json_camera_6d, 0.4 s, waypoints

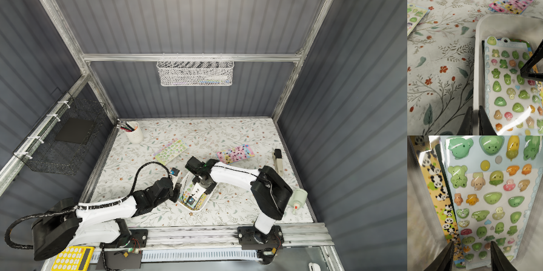R -5 264 849, -11 53 84, -80 -55 24, 44. L -123 253 842, 44 -7 90, 86 33 -40, 6. Camera 876, 0 -64 -77
{"right": {"position": [-0.005, 0.264, 0.849], "rotation": [-0.591, 0.644, -0.486, -0.799, -0.550, 0.243], "gripper": 0.044}, "left": {"position": [-0.123, 0.253, 0.842], "rotation": [0.269, -0.942, -0.201, 0.857, 0.330, -0.397], "gripper": 0.006}}

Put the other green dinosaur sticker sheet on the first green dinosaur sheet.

{"right": {"position": [-0.005, 0.270, 0.853], "rotation": [-0.616, 0.627, -0.477, -0.784, -0.547, 0.294], "gripper": 0.045}, "left": {"position": [-0.124, 0.253, 0.842], "rotation": [0.270, -0.942, -0.200, 0.857, 0.330, -0.396], "gripper": 0.000}}
